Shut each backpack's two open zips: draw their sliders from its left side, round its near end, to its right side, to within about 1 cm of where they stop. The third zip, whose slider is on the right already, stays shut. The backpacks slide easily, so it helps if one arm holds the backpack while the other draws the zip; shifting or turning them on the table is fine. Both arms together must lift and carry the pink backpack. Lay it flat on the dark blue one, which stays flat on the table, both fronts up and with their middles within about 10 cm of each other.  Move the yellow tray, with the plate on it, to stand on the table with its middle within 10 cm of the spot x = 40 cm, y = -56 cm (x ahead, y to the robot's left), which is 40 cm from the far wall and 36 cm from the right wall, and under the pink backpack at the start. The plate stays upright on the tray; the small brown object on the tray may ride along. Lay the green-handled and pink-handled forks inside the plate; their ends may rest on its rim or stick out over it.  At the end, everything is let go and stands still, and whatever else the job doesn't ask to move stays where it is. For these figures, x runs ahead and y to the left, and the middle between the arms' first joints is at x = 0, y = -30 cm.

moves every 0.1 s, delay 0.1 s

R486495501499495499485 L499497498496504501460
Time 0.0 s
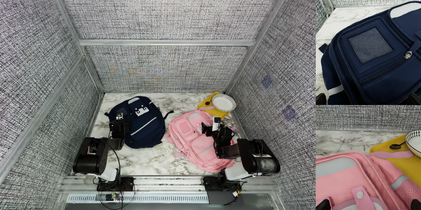C550 R590700377491527596600501509092 L432703380477547585597513519092

R471489502498490497485 L498494497493508502460
R461483504497486496491 L498490496491511503460
R457482507498484495500 L497486497491513504473
R457490506495484494500 L499489495489515505482
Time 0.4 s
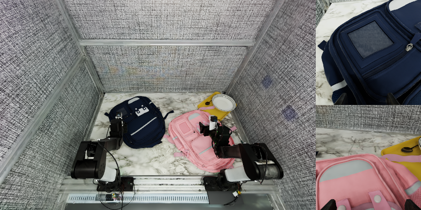C550 R580695378481528594598499520078 L430702378482553583598515512031

R456500503493484494500 L500495492488515505495
R454501502493483494500 L500498490487516505500
R454499503495483494500 L499499490487516504500
R454499504496483494500 L499497490488516504500
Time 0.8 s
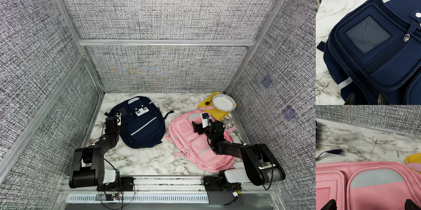C550 R566695379467535588593495537078 L428702375489563577598520497027

R453501504495483494500 L499495490488516504500
R453503503495483494500 L500495490489517504500
R454501503495483495500 L499495490489517504500
R453501503495483495500 L499495489489517504500
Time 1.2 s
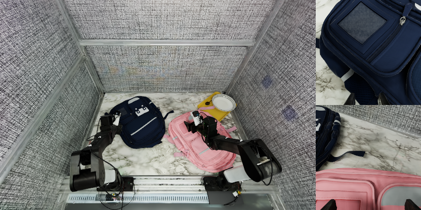C550 R551695380455540580585493552078 L426701373497572570596522482027

R453502502495483495500 L499496488488517504500
R453502502495482495500 L499496488488516504500
R453502501495482494500 L499499488488516503500
R452502501495482494500 L499502486487516503500
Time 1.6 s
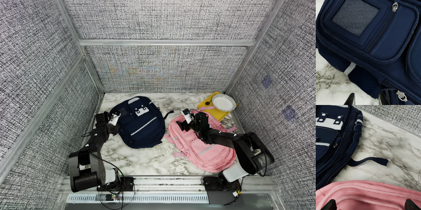C550 R537695382444546569575492566078 L424700371502578562591524467027

R452502500495482494500 L499503486487516503500
R452503499495482494500 L499502486487516503500
R453504498494482494500 L499501486487516503500
R454504498494482495500 L498501486487516502500
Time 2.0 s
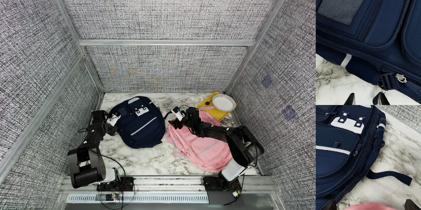C550 R522695384436551557562491578078 L423701368506586551585523453027

R454504497494481495500 L498502485486516502500
R454505497494481494500 L498504485486516502500
R454505496494481494500 L499504485487516502500
R454507494494481494500 L499506485487515502500
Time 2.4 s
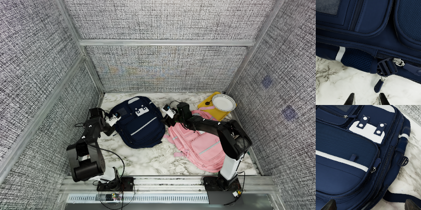C550 R507695386430556544548491587078 L421702365509591539577519439027

R455508493493480494500 L498507486486515503500
R456510493493481494500 L497507487486515503500
R456511493493480493500 L497508488486514504500
R456513491492480493500 L498509489486514504500
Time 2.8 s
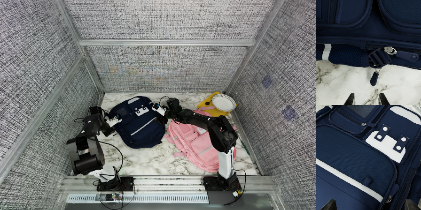C550 R492696388426560530532492594078 L421704363511596527567513427027

R457513490492480493500 L499510490486514504500
R460519488491480493500 L499511491486514504500
R463525487491480492500 L500511492485515504500
R466528486491481492500 L502510492486515504500
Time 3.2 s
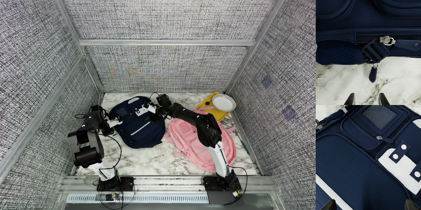C550 R477698390425564515514494599078 L419708363510598515557507418027

R480528484491486493500 L502506492489511503500
R494525482492490493500 L502502491492507502500
R503521483493494494500 L502499492495504501500
R502514489496495496500 L502498495496502500500
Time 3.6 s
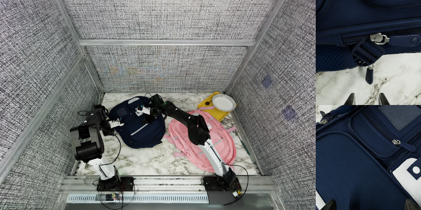C550 R472706388428570505505498600078 L419710362508599508551503414027

R500513492497496497500 L502498496496502499500
R499515493497497497500 L502498496497502499500
R499518493497497497500 L502499496497501499500
R498519494497497497500 L503500496
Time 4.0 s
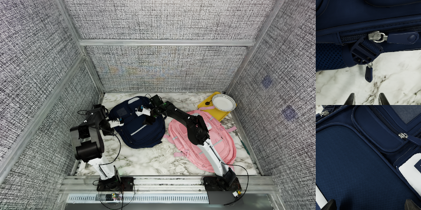C550 R473709387430571503503499600078 L419710361508599506550501413027

R498521494498498498500 L502500497
R498524494498498498500
R503533491496498495500
R507540488494499492500
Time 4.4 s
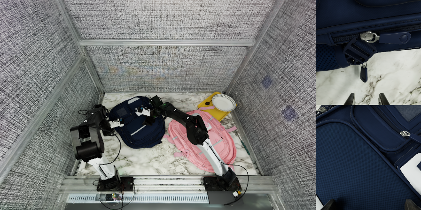C550 R472710388429570503503498600078 L420710360509600504549499413027

R510544487493499490500
R510546487492500490500
R512549487492500489500
R514553485491500488500
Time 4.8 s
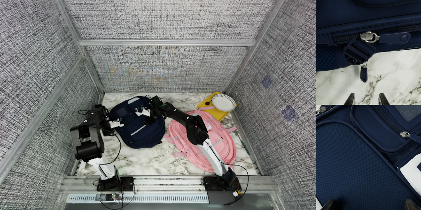C550 R472710388429570503502498600078 L420710361509600504549499413027

R515556484491500487500
R517558483490500486500
R518560483490501484500
R520563482489501483500
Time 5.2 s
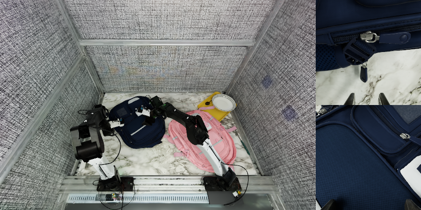C550 R471710388428569503502498600078 L420710361509600504549499413027

R521565482489501483500
R522568481488501482500
R522568481488501482500
R522567481488501482500
R522567481488501482500
R522567481488501482500
R522567481488501482500
R522567481488501482500
R522567481488501482500
R522567481488501482500
R522567481488501482500 L500510501
R522567481488501482500 L501517502
R522566481488501482500 L501523502
R522566481488501482500 L502524499
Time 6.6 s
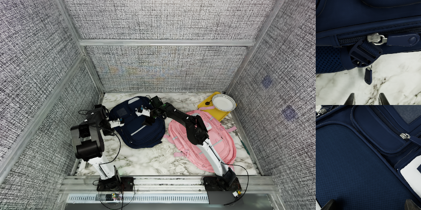C550 R471711388428569503502498600078 L419712362509599506549501413027

R522566481488501482500 L503518497
R522566481489501482500 L502514498
R522566481488501482500 L503513497
R522566481488501482500 L503514495
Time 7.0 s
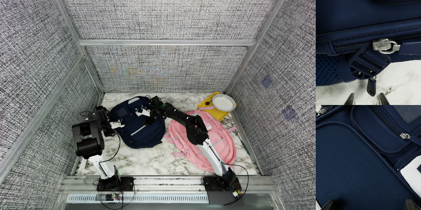C550 R471711388428569503502498600078 L419716363508599506549502413027

R522566481488501482500 L504515493
R522566481489501482500 L504513494
R522566481489501482500 L503512494
R522566481488501482500 L503513494
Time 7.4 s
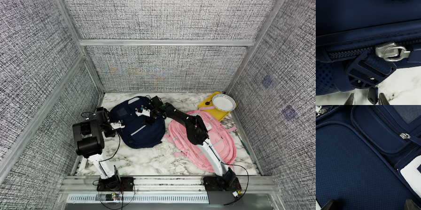C550 R471711388428569503502498600078 L419719363508599506549502413027

R522566481488501482500 L504511493
R522566481489501482500 L504509493
R522566481489501482500 L504506493
R522566481488501482500 L504506493
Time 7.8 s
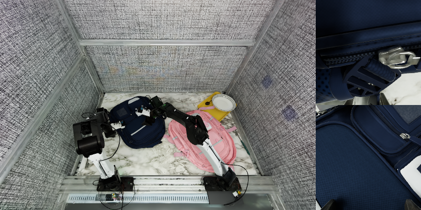C550 R471711388428569503502498600078 L419720363508599507549502413027

R522566481488501482500 L504505493
R522566481488501482500 L504504494
R522566481489501482500 L503503496
R522566481489501482500 L502502497
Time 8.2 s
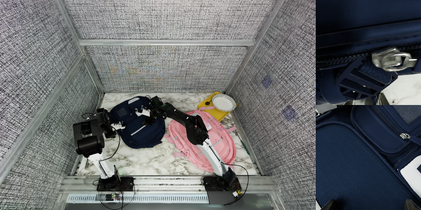C550 R471711388428569503502498600078 L419721362508599506550501413027

R522566481488501482500 L502502497499501500474
R522566481488501482500 L502502497499501500474
R522566481489501482500 L503502496498501500489
R522566481488501482500 L503502496498501500490
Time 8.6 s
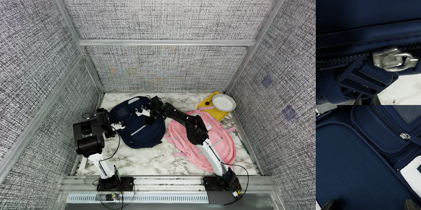C550 R471711388428569503502498600078 L419721363508599506549501413011

R522566481488501482500 L503502496499501500490
R522566481488501482500 L503502496
R522566481489501482500 L503502496
R522566481488501482500 L503502496
R522566481488501482500 L502498498
R522566481488501482500 L500493500500500500490
R522566481488501482500 L505491493499494499490
R522566481488501482500 L510488487499489499490
R522566481489501482500 L519485476498484499490
R522566481489501482500 L527482466498482498490
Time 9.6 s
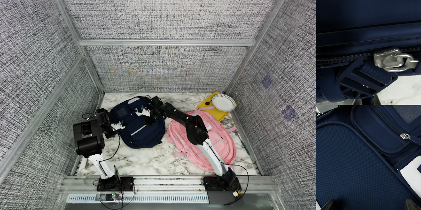C550 R471711388428569503502498600078 L420720361507600507556502417011

R522566481488501482500 L523485471497487498490
R522566481488501482500 L524488468497486497491
R522566481488501482500 L526491464496484496491
R522566481489501482500 L532491456495482496491
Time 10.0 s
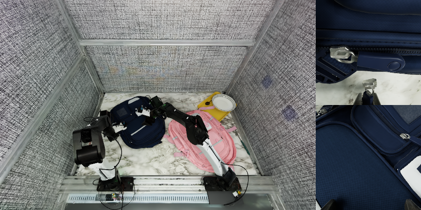C550 R471711388428569503502498600078 L426717354505600509567503426011

R522566481489501482500 L535489454495481495491
R522566481488501482500 L537489454494480494491
R522566481488501482500 L539490455494479494491
R522566481488501482500 L530492466495484494491
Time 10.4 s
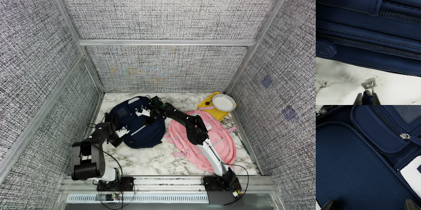C550 R471711388428569503502498600078 L435714343502600509578504438010

R522566481489501482500 L533492469495483493491
R522566481489501482500 L537492470495482492491
R522566481488501482500 L546491469495480492491
R522566481488501482500 L552490471496479491491
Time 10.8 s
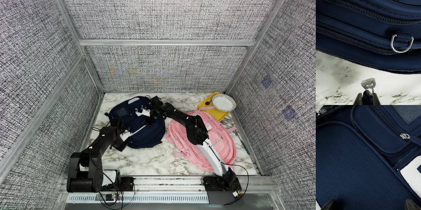C550 R471711388428569503502498600078 L443713335500600507586504449010

R522566481488501482500 L540492481497483491491
R522566481489501482500 L539493486497481491491
R522566481488501482500 L541492489498479491491
R522566481488501482500 L552491492499478490491
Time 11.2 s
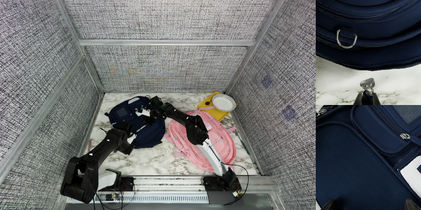C550 R471711388428569503502498600078 L453712329500600505592502462010

R522566481488501482500 L555490495500476489491
R522566481489501482500 L556489502500475488491
R522566481489501482500 L557489506501474487491
R522566481488501482500 L560489512503475484491
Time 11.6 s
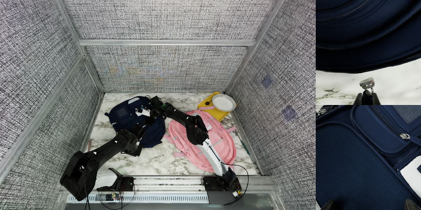C550 R471711388428569503502498600078 L466712327499600505598502479010

R522566481488501482500 L562488517505475482491
R522566481488501482500 L565487522508476479491
R522566481489501482500 L569486527510477476491
R522565481489501482500 L572486532511478474491
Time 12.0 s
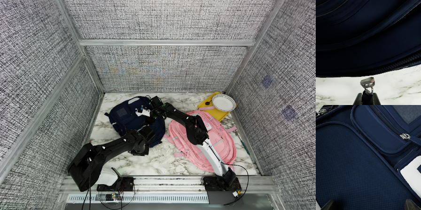C550 R471711388428569503502498600078 L476713327500600507600500500011

R522564481489501482500 L574485536512478473491
R522562481489501482500 L563484532511484475491
R522560481489501482500 L551483527510490478491
R522558481489501483500 L541482522508495480518
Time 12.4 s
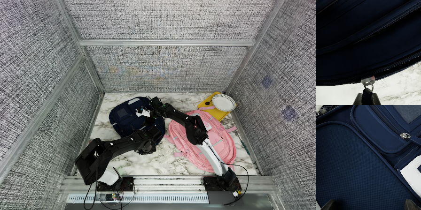C550 R471713388428570503502498600078 L485714331506599513598492517011

R522558481489501483500 L536482519507498482518
R522558481489501483500 L532482517507500484515
R522558481489501483500 L520485513506500491500
R522558481489501483500 L511489509504500495500
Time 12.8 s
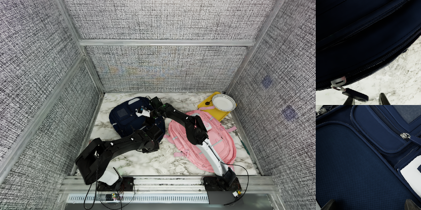C550 R471713388428570503502498600078 L493711335520597517596477518028

R522558481489501483500 L505492505503500498500
R522559481489501483500 L499497502
R522558481489501483500 L497497500
R522558481489501483500 L497496499
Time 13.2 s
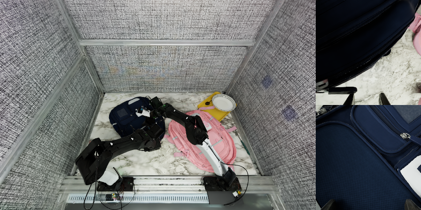C550 R471713388428570503502498600078 L495710336523595519595474517028

R522558481489501483500 L496490499
R522558481489501483500 L496485499
R522558481489501483500 L483482504499498502500
R522558481489501483500 L469482508497496502500
